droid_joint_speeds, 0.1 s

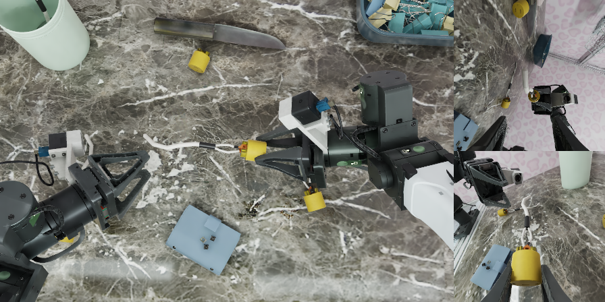R joints 13 106 56 -5 -68 -30, 330 -67 120, 0 95 -30, 92 -12 -38, 31. L joints -16 77 22 33 37 -90, 303 113 135, 55 -78 -31, 38 -10 92, 51. Camera 225 4 768, 16 -2 -99, -1 -100 2

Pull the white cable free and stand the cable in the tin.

[0.00, 0.00, 0.00, 0.00, 0.00, 0.00, 1.00, -0.08, 0.41, 0.14, 0.27, -0.07, -0.03, 0.44]
